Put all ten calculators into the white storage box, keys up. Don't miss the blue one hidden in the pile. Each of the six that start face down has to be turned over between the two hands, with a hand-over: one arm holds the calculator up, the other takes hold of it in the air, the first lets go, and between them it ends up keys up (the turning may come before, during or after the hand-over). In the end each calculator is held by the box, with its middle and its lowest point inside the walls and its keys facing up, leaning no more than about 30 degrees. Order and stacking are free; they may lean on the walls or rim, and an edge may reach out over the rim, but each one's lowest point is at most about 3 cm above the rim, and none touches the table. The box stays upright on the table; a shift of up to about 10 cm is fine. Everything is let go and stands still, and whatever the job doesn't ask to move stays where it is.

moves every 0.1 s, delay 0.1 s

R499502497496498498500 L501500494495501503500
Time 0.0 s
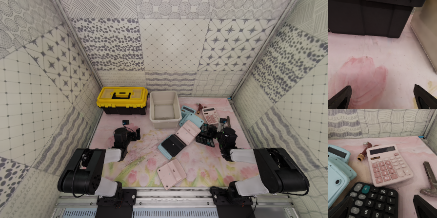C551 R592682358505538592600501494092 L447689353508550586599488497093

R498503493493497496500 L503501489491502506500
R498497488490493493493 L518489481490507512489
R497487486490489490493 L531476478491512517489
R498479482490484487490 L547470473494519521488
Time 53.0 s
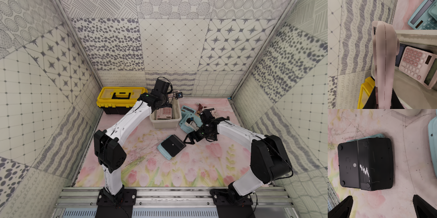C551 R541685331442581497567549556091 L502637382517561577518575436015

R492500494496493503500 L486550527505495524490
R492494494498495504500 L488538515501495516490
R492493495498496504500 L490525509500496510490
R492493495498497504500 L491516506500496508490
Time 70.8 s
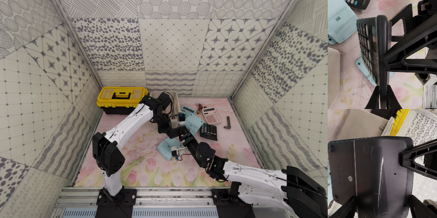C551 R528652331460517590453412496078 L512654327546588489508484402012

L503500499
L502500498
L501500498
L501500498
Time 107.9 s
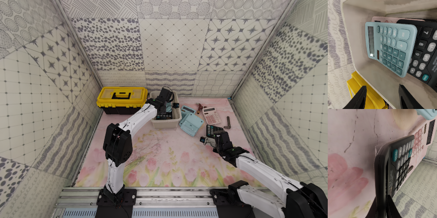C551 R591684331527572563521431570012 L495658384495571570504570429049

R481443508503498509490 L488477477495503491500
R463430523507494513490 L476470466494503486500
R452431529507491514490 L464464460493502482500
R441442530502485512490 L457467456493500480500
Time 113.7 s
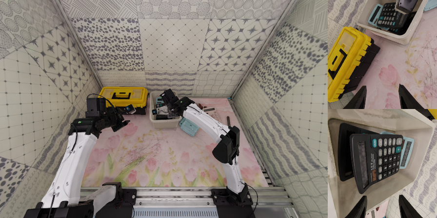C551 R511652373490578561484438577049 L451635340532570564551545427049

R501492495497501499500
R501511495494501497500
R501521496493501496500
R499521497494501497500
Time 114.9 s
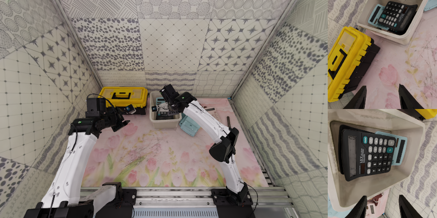C551 R512648371491580560485440578049 L451635340532570564551545427049

R500496501
R500497501
hold
hold
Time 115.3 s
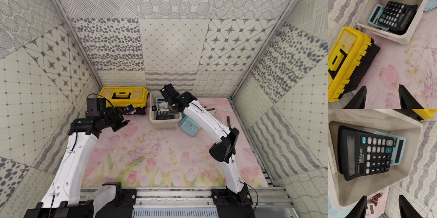C551 R512647372491579560485439578049 L451635341532570564551545427049

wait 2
R506497501499501502500 L507503503502503503500
R512493502499502504500 L515505506503507506500
R527491503498506508500 L534510508506515511509
R541489503498509511500 L548513510508521515509
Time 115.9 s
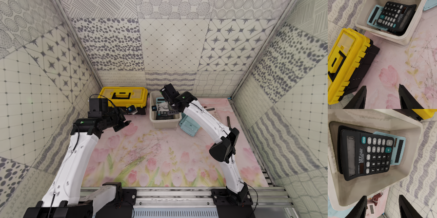C551 R512648371491580559485440579049 L454636341532570564547547425051

R557483503498513515500 L561518511510525517512
R562477503500514519500 L565519513511526518508
R560477496501512522500 L568519513513525518511
R556481489500510523500 L569517514515524518507
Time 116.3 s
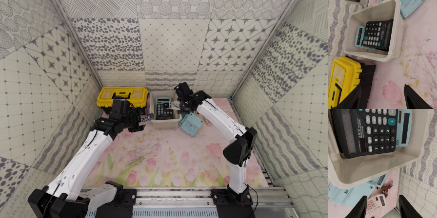C551 R532648371492583555502445583049 L475641342540570559517558420066

R549481478501505525500 L570518513516523517511
R544478471502502527500 L571518514516522516508
R540476460503498527500 L571521515516520516512
R536473454505496526500 L572521516516519515508
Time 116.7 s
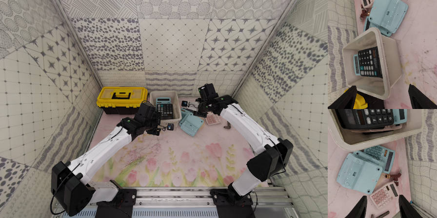C551 R553645363482582554522450584049 L500650342544571554484566426080

R536473452505498523500 L570523518516516513510
R538476452503500520500 L569526520515513512507
R540480461502504516500 L562537522511510511500
R541487466500506513500 L559544523509507511500
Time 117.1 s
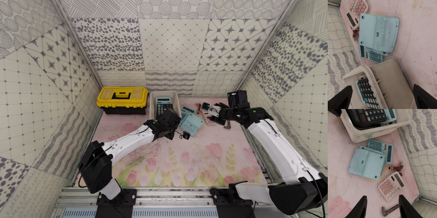C551 R569637350469574559538452580049 L523663344544573552461568438091

R532494475500506509500 L550549525506504510500
R524498482500505507500 L545550525505502509500
R510501488500501505500 L534539523504501506500
R501502492500498504500 L524530520503501504500
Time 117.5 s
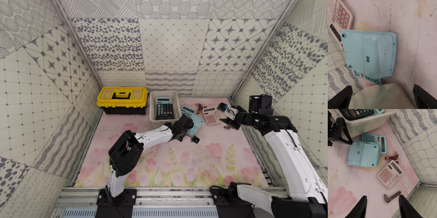C551 R582633344470571564550455574049 L539681350538577552450564442091

R497502493500497503500 L514513514503501502500
R497502494500497502500 L509502510503501501500
R498502494 L506498507503501500500
R498502495 L505499506
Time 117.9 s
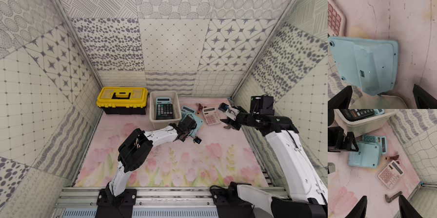C551 R582633343469571563551456574049 L542687352537577552448564443091

R498501495 L504500505
R498500497 L503501505
R499499499 L503502504
L502503503
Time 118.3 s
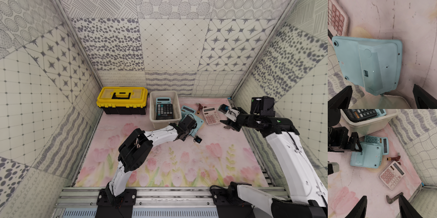C551 R582634342467570563550456575049 L543686353537576553448565444091

L501503501
hold
hold
hold
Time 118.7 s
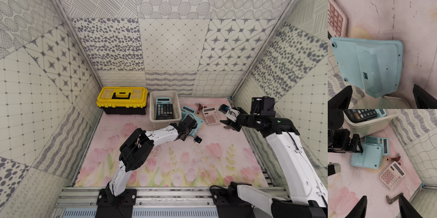C551 R582634342467570563550456575049 L543687354537576553448565444091

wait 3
L506503505
L511505510501500499500
L510506509
L506510506
L504510505
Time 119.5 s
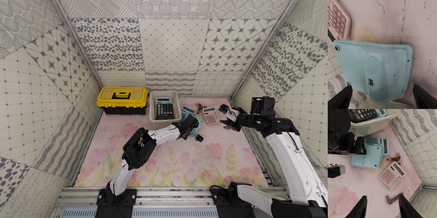C551 R582634342467570563550456575049 L547688356538575554448566445091

L505509506
L505508505
L503505503
L501505502
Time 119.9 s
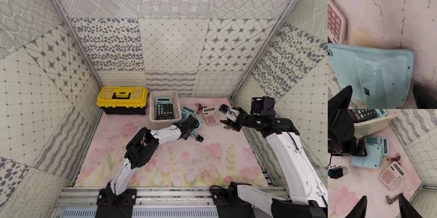C551 R582634342467570563550456575049 L548691357537576554448565445091

L501505502
L500508501
L499510501
L498509500
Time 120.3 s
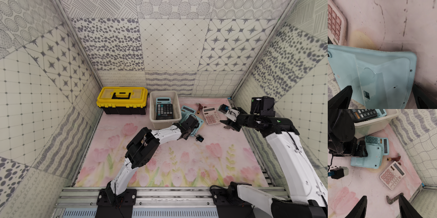C551 R582634342467570563550456575049 L549692358538575554448566446091

L497508499
L497508499
L496508498
L496508498
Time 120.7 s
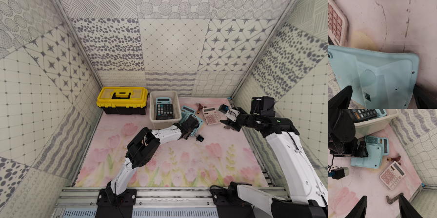C551 R582634342467570563550456575049 L549692359539574555449567446091

L496508498
L497505499
L497505499
L496505499
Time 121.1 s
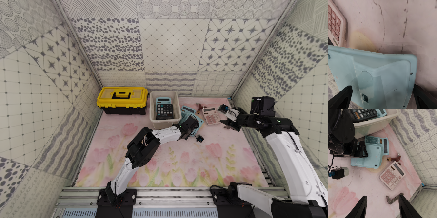C551 R582634342467570563550456575049 L549693358539574555449567446091

L496505499
L497507499
L497510499
L497511499
L498511499498499502500
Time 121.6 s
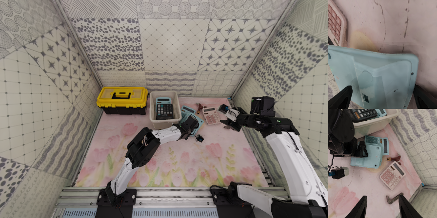C551 R582634342467570563550456575049 L549693359539574555449567447091

L498511499498499503500
L499510500498500503500
L498511499498500502500
L498511499
L497512498498500502491
L496513497498499502491
L496513497498500502486
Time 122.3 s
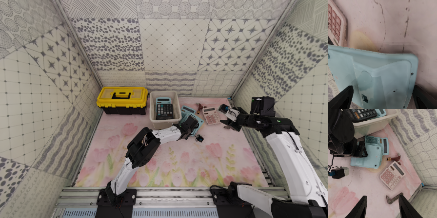C551 R582634342467570563550456575049 L549693359539574555449567446086

L496512497498500502491
L497511497498500502478
L497511497498500502479
L496511497498500502480
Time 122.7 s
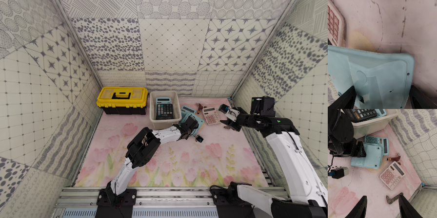C551 R582634342467570563550456575049 L549694359539574555449567446078

L496511497498500502490
L496511497498500503490
L496511496498500503490
L496511496498500503490
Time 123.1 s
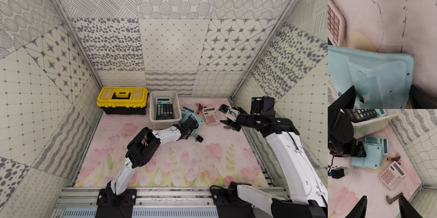C551 R582634342467570563550456575049 L549694359539573556449568447078

L496511497498500503490
L496510497498500503490
L496511496498500503490
L496510496498500503490
L496511496498500503490
L496511496498500503490
L495501494498500503490
L494491493497500504490
L499469493503503500490
L505445494509506495490
R499501498499500501500 L507434477519514488490
R498502497498500502500 L513423462530520480490
R489505491491500508500 L510420449535525473490
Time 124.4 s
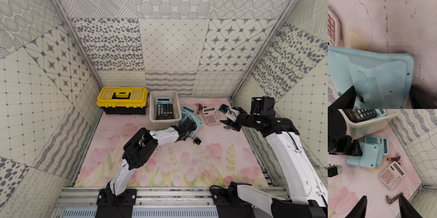C551 R582634342467570563550456575049 L544693353540573555444567451078

R480508485483501514500 L515417443536529468490
R464509478471501523500 L501411450535530463490
R451509472461502530500 L487403458535530460490
R441508468454502533500 L471399481536525461490
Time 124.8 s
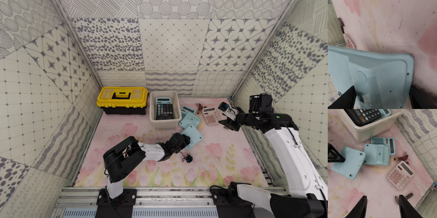C551 R580634341463574556554468578049 L538691333560560552443578476078

R439507465449504534500 L461399500538520462490
R440504464446505532500 L469415509533513470490
R442502465445506530500 L478433505527508478490
R443503468447505526500 L497443499522507484490
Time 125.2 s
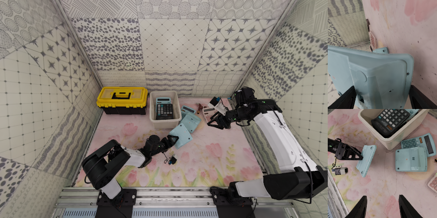C551 R561637336439577521558525578049 L519681330579532552462592501078

R445504471449504522500 L507447497518507486490
R453508476461500515500 L510448500516505487490
R461511480472498510500 L509452502514503488490
R476506483482498507500 L507456503512502490490
